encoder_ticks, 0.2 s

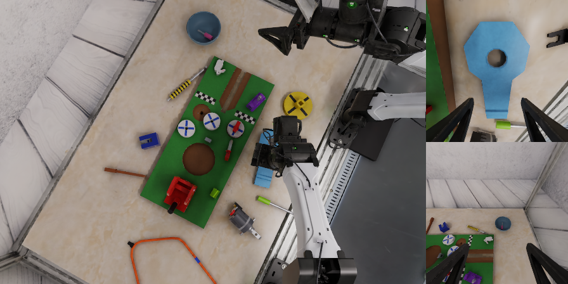R joints 0 62 61 -24 0 -1, 360 -308 314, 91 -1 -42, -1 -100 0, 93. L joints -63 120 91 -60 0 14, 181 -54 45, 1 -2 -100, -98 -22 0, 75. Camera 318 72 845, 6 -12 -99, -89 -46 0
2046,2754,2746,1771,2050,2042,93,1326,3415,3087,1364,2054,2207,75

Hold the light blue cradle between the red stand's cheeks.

2046,2754,2746,1771,2050,2042,93,1328,3428,3069,1403,2058,2209,76
